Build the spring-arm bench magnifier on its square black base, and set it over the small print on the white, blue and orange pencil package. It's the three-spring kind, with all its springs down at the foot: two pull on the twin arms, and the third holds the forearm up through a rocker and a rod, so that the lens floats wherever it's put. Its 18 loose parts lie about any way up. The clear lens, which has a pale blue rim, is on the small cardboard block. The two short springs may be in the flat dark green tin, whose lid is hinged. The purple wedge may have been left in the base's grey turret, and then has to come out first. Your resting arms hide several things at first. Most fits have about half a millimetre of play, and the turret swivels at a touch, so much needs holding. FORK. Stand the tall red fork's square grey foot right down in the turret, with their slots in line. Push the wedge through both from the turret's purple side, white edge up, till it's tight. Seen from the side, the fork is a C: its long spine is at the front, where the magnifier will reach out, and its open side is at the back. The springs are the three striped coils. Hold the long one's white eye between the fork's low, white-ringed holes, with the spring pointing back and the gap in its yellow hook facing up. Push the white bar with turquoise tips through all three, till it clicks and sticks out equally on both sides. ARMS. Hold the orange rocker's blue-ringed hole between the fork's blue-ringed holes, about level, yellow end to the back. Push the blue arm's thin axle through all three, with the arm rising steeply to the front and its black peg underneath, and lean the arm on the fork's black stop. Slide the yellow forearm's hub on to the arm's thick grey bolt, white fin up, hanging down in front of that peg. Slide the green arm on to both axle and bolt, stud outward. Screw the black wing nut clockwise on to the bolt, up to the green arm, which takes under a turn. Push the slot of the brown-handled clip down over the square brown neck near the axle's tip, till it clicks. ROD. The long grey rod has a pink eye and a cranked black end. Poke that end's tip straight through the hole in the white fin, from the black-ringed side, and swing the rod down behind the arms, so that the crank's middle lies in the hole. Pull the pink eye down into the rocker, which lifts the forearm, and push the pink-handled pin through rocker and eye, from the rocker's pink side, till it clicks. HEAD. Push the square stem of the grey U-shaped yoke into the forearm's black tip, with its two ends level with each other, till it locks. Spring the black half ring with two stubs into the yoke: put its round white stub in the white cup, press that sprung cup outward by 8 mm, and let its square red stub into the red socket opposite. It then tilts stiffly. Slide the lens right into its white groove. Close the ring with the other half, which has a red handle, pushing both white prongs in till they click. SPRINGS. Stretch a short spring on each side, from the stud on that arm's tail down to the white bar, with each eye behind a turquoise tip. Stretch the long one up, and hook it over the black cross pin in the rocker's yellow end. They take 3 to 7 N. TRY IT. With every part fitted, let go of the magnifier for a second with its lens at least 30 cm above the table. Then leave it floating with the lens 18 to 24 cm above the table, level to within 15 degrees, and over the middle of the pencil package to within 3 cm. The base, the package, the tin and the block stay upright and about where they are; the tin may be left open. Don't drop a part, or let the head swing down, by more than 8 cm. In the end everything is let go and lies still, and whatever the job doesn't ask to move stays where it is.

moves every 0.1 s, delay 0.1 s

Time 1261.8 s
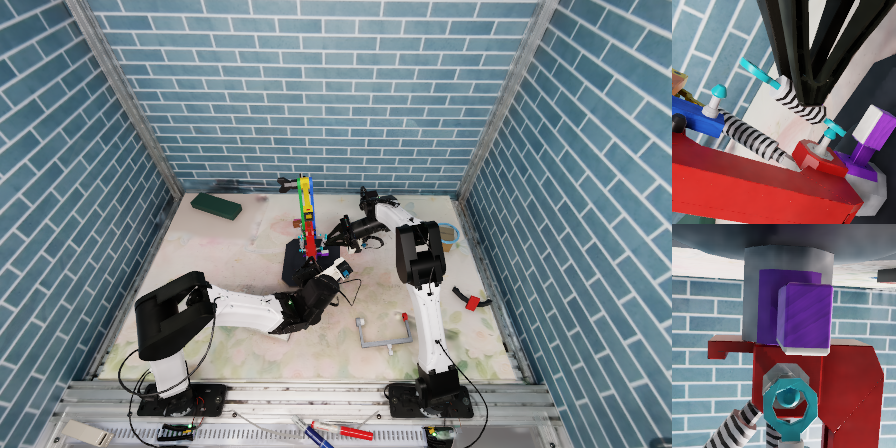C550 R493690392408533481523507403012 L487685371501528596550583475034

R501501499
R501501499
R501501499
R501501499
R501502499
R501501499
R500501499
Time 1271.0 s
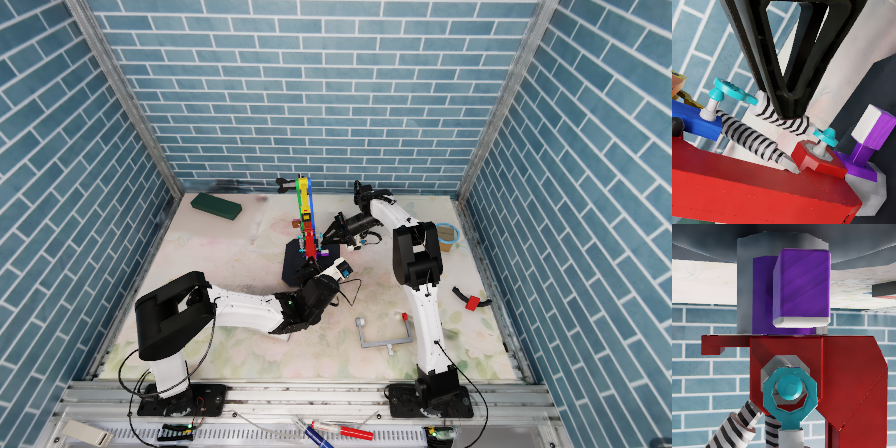C550 R491689392412544480524503403012 L487685371501528596550583475034

R500494498
R498492498
R497494497
R496495498499499503490
R496498498499500503490
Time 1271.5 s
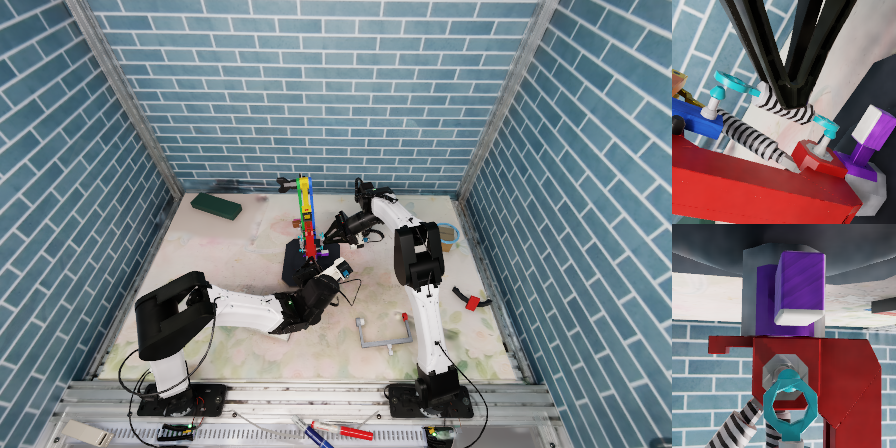C550 R492688392415549481524504403012 L487685371501528596550583475034

R497500499
R498502499
R499503499
R500505498
R500504499
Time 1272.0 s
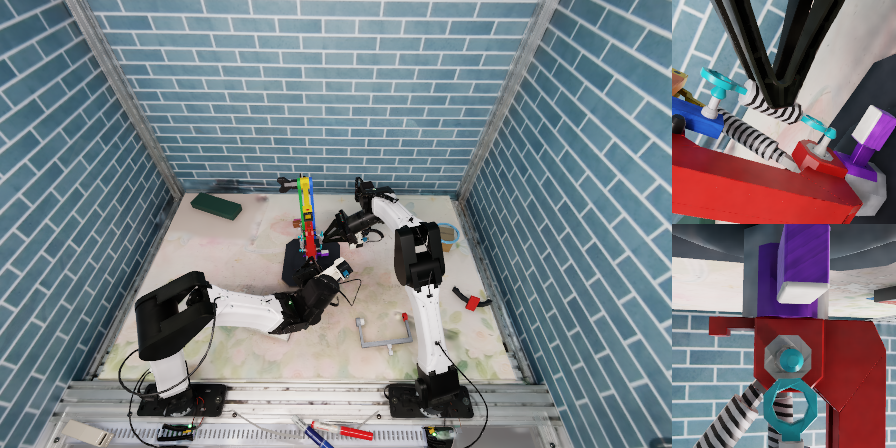C550 R492687392413546481523504403012 L487685371501528596550583475034

R500504499
hold
hold
R502502500
R505502501500500501490
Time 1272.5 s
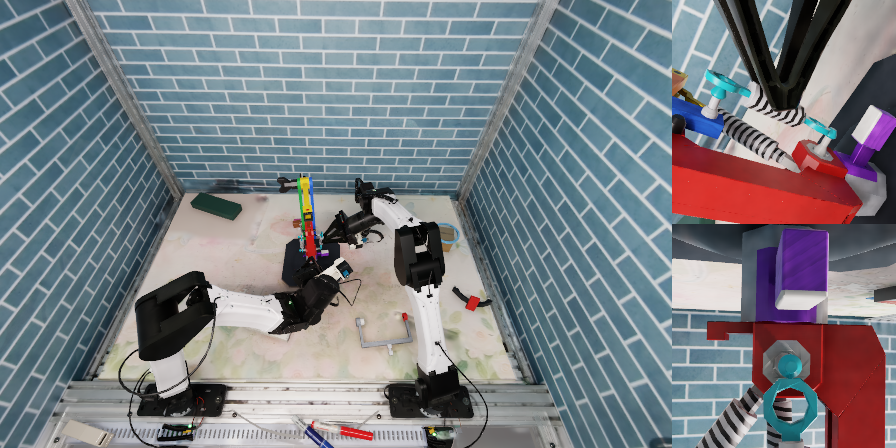C550 R492687392413546481523504403012 L487685371501528596550583475034

R506502502500500502490
R506503501500500503490
R505505501500500504490
R505507501500500505490
R503507502500499505490
R503508502501499505490
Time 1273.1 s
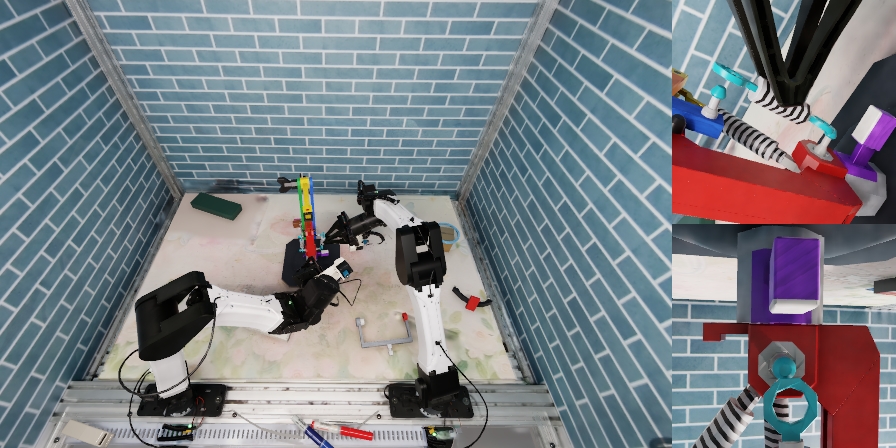C550 R493688392411542481523504403012 L487685371501528596550583475034

R500509501501499504490
R499512501500499503490
R499511501
R500511501
R500511501
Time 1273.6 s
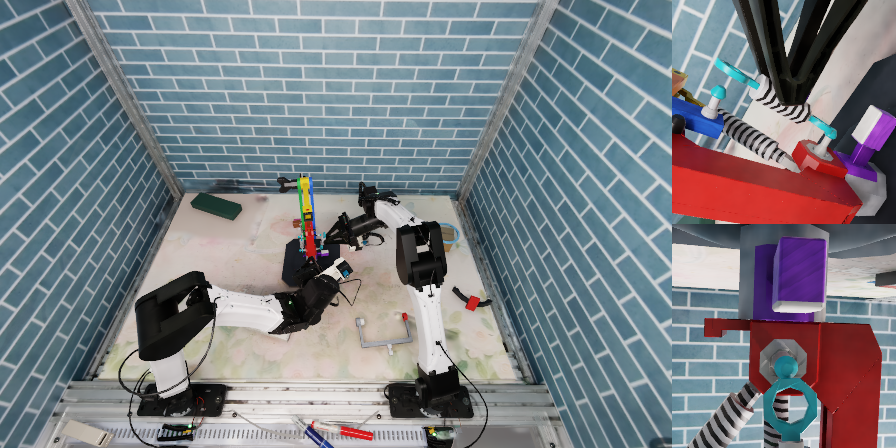C550 R493688392410538481523506403012 L487685371501528596550583475034

R501511501
R501511501
R501511501
R500511501
R500510501
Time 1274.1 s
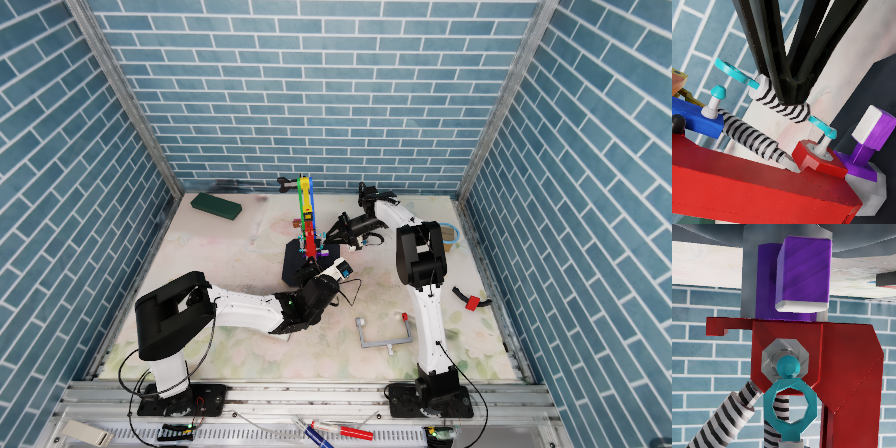C550 R493688392409538481523507403012 L487685371501528596550583475034

R500510500
R500510501
R501509501
R501509501500500497490
R501509500500500496490
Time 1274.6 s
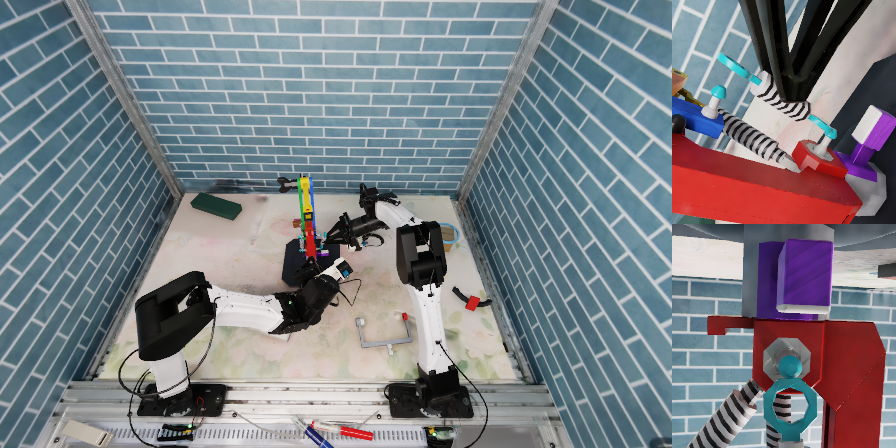C550 R493688392408535481523507403012 L487685371501528596550583475034

R500509501500500496490
R501508501500500496490
R501508500500500496490
R500508500500500497490
R500507500500500497490
R500507500500500497490
R500507500500500497490
R501507500500500497490
R500507500500500497490
R500507500500500497490
R500507500500500497490
R500507500500500497490
R500507500500500497490
R501506500500500497490
R501504500500500497490
R502503500500500497490
R502502501
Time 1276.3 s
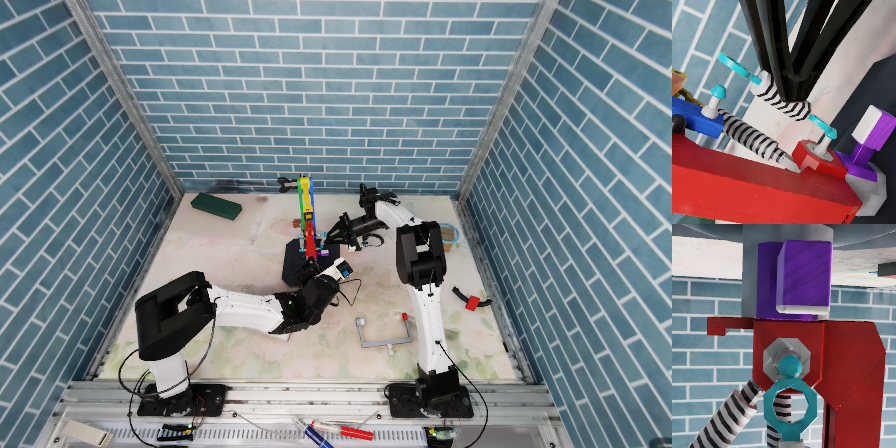C550 R493688392408535481523506403012 L487685371501528596550583475034

R502501501
R503500501
R504500500
R505500500
R506500501
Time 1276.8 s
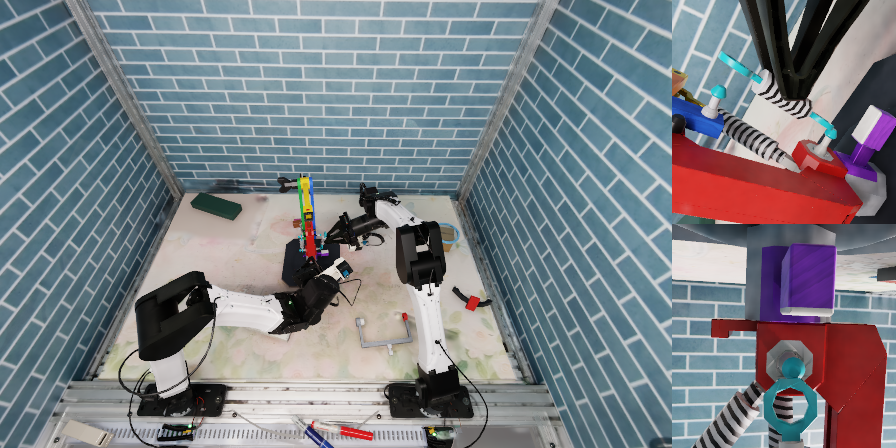C550 R493688392409536481523507403012 L487685371501528596550583475034

R507500501
R505496500
R502482500500501504490
R502481500500501503490
R502481500500501503490
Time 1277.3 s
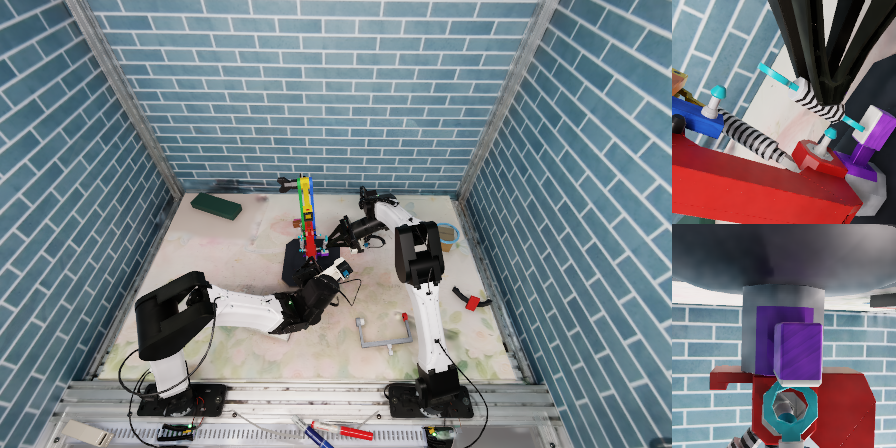C550 R494693392411540480524505403012 L487685371501528596550583475034

R502481500500501503490
R501481500501501503490
R500482499501501504490
R500482500501501504490
R500483500501501504490
R500484500501500503490
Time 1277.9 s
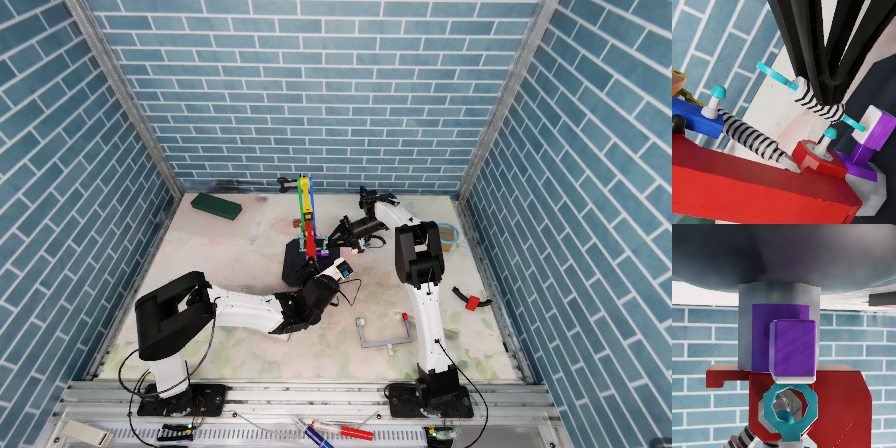C550 R495692392411540480524504403012 L487685371501528596550583475034

R499487499501500503490
R498491499500500503490
R498494500
R499497501
hold
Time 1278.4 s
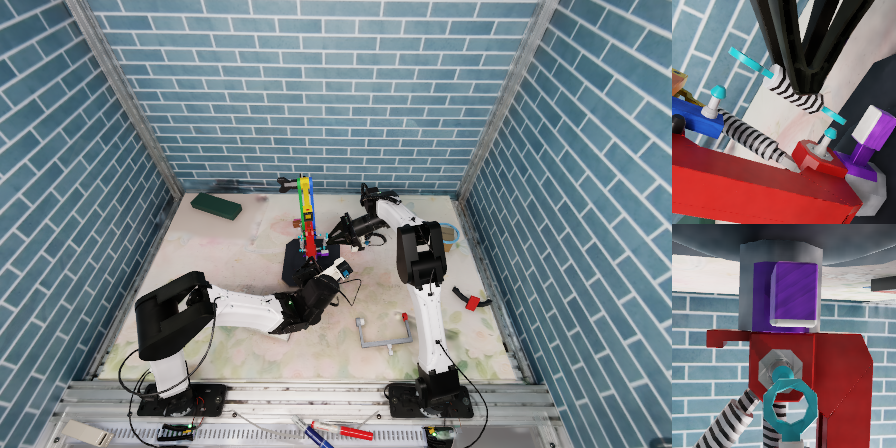C550 R495689392410539481523505403012 L487685371501528596550583475034

hold
hold
R500502501
R500502501
R500502501
hold
R500502501
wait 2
R499503501
R499504500
R498506500
R498507499
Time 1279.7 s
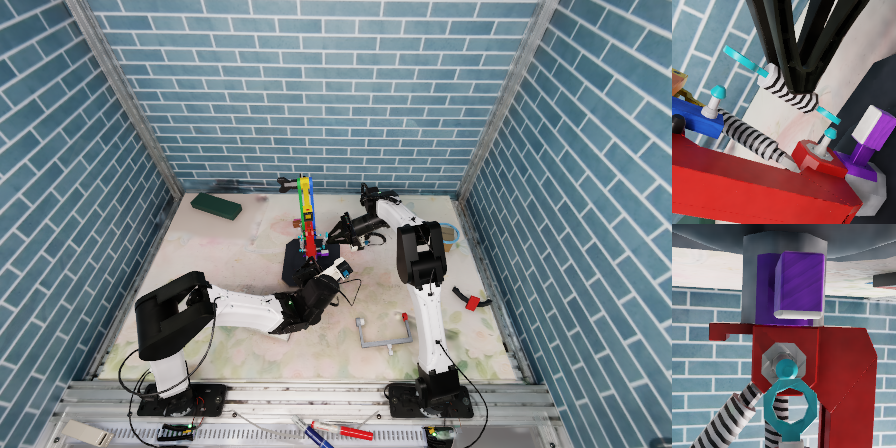C550 R494688392409538481523507403012 L487685371501528596550583475034

R497508498
R497509497
R497510496
R497510495
R497510495
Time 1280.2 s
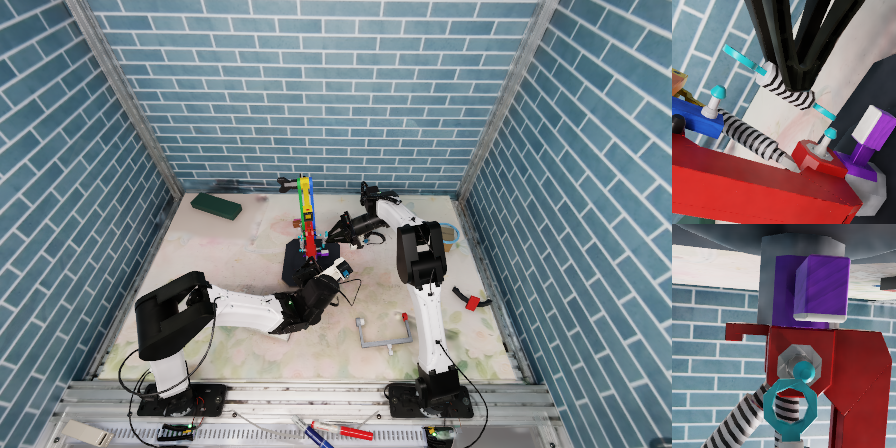C550 R494688393409538482523509403012 L487685371501528596550583475034

R498508495
R498508495
R498507494
R498507494
R498506495
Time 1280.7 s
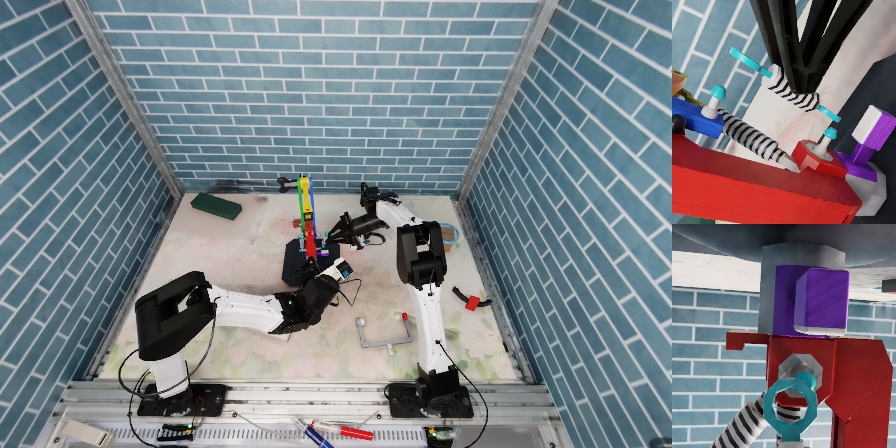C550 R494689393409538482522507403012 L487685371501528596550583475034

R498503497
R498501498
hold
hold
hold
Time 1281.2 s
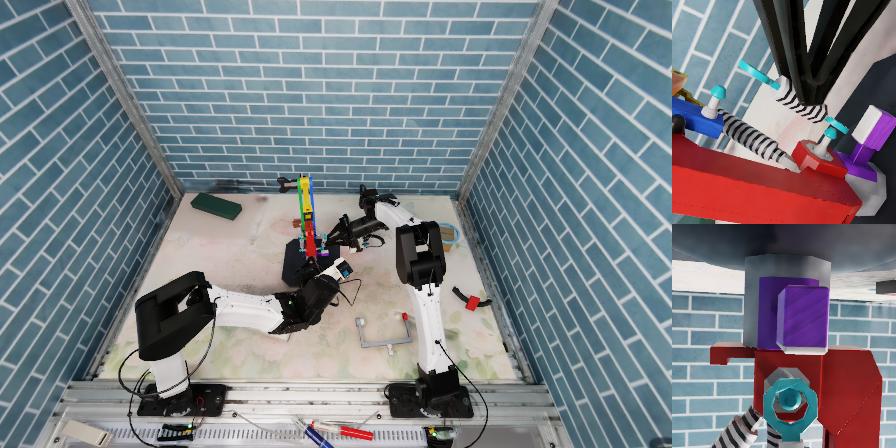C550 R493690392409538481523506403012 L487685371501528596550583475034

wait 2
R500500500
R498501499
R497501499
R496500499
R496498500
R496497500
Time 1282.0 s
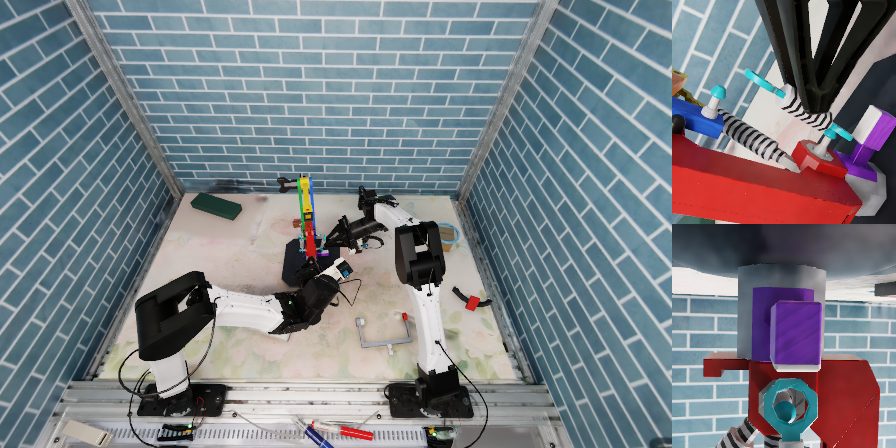C550 R493692392409538481523505403012 L487685371501528596550583475034

R495497499
R495497498
R494497498
R492497497
R493497497
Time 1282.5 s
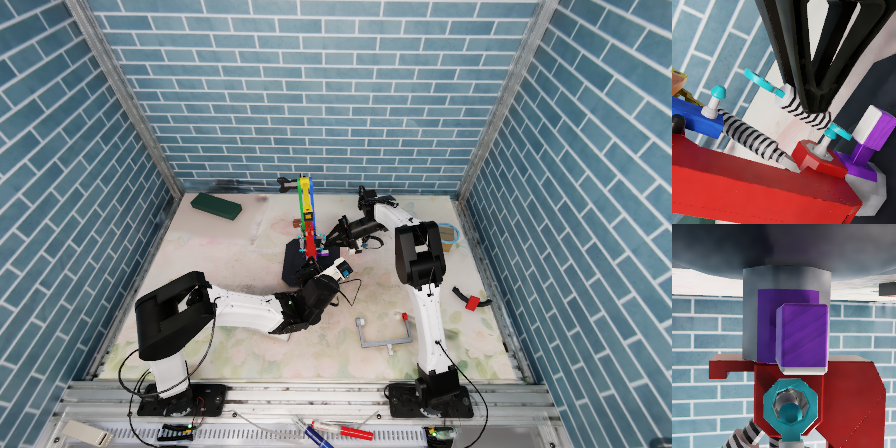C550 R493692392409538482521504402012 L487685371501528596550583475034

R493497497
R493497497
R493497497
R493497497502498500490
R493497497502498500490
R493497497502498500490
R494497497
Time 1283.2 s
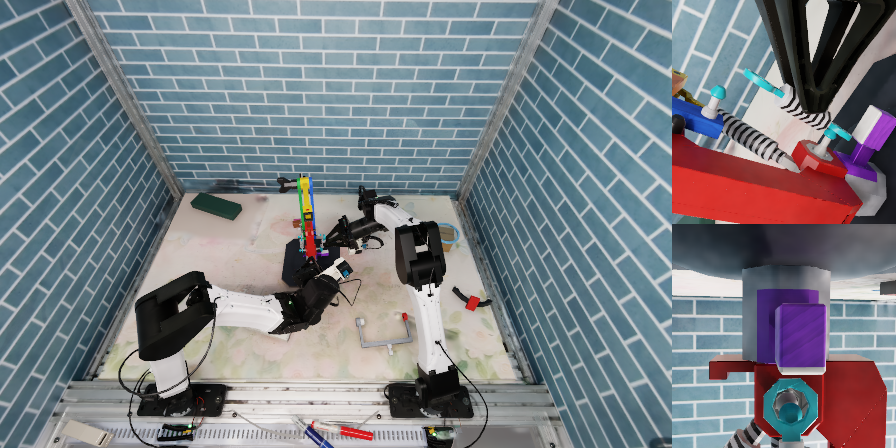C550 R493692392409538482521503402012 L487685371501528596550583475034

R494497497
R495497498
R495498498
R497499499
R505500503
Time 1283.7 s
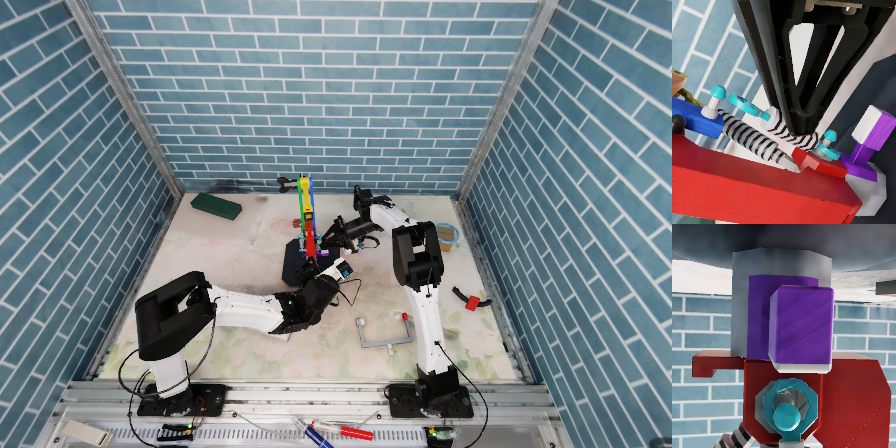C550 R489691391410538480524506403012 L487685371501528596550583475034

R507500504
R507500504
R505501503
R504502502
R504502501
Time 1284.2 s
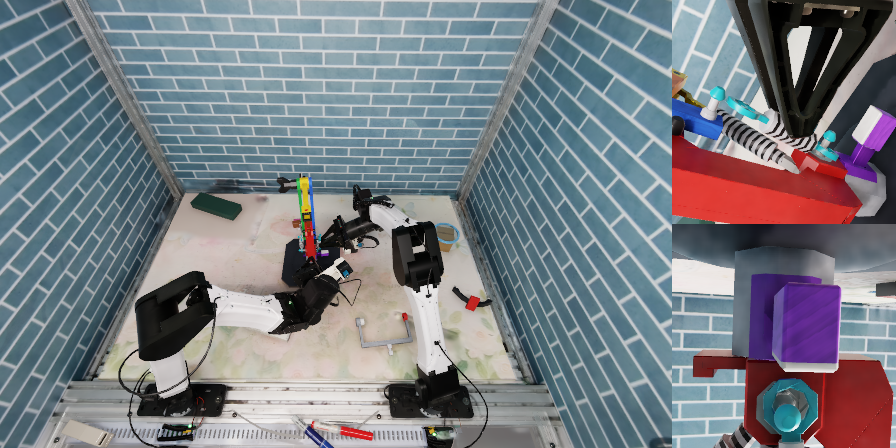C550 R489691391410539480524507403012 L487685371501528596550583475034

R504502502
R505502502
R506502503
R507502503
R506502502
R505502501
R505502501
R505502501
R505502501
